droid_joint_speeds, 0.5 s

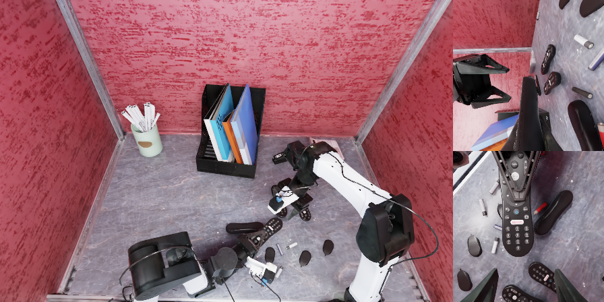R joints 22 108 94 -82 -24 -108, 279 -118 154, -24 33 -91, 78 62 2, 63. L joints -67 105 20 77 -18 87, 205 -44 113, 65 -75 -13, -8 10 -99, 20. Camera -111 81 910, 65 -1 -76, -1 -100 1

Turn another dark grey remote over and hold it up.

[-0.09, -0.39, -0.48, 0.13, 0.01, 0.08, 0.34, 0.02, 0.00, -0.01, 0.01, 0.04, -1.83, 1.00]
